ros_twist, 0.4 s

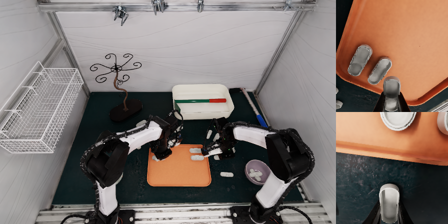R 270 -217 17, 0 0 -100, 100 9 0, 23. L 253 95 69, -2 1 -100, -86 -52 1, 18. Camera -142 77 865, 65 -3 -76, -3 -100 1

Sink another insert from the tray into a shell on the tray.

right_twist: {linear: {x: 0.000, y: 0.000, z: 0.000}, angular: {x: 0.00, y: 0.00, z: 0.00}}
right_gripper: {position: 0.018}
left_twist: {linear: {x: 0.025, y: 0.016, z: -0.027}, angular: {x: -0.01, y: 0.00, z: -0.71}}
left_gripper: {position: 0.013}
